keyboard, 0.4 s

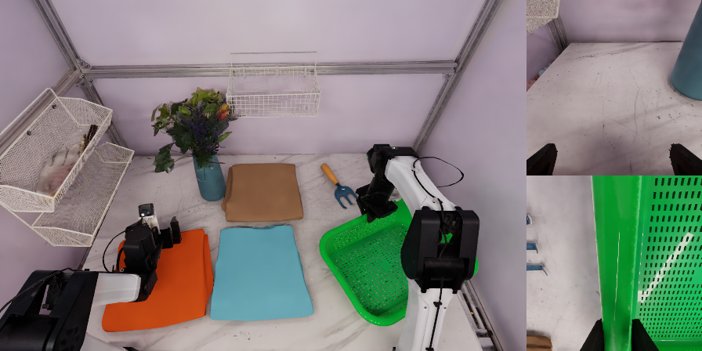R 294 710 454, 0 100 -2, 42 -2 -91, 20. L -343 717 449, -17 34 92, 99 7 15, 93. Camera 807, -2 75 66, 100 3 0

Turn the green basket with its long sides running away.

R> a23 r2 s17 q9 x12
